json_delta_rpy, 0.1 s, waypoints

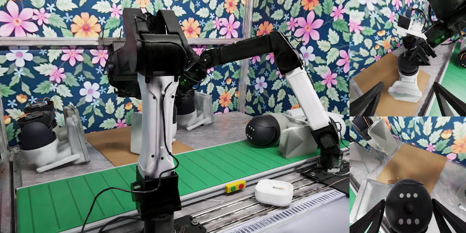R 483 14 166, 51 50 -70, 56 -81 -17, 91. L 406 125 227, 56 -73 -40, -80 -60 -2, 96. Camera -436 544 411, 81 -51 -27, -53 -85 1

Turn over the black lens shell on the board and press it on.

{"right": {"position": {"x": 1.8, "y": 1.1, "z": 2.7}, "rotation": {"roll": 0.7, "pitch": -0.5, "yaw": -0.1}, "grip": 0.84}, "left": {"position": {"x": 0.0, "y": -0.6, "z": -0.6}, "rotation": {"roll": -0.5, "pitch": 0.2, "yaw": 0.1}, "grip": 1.00}}
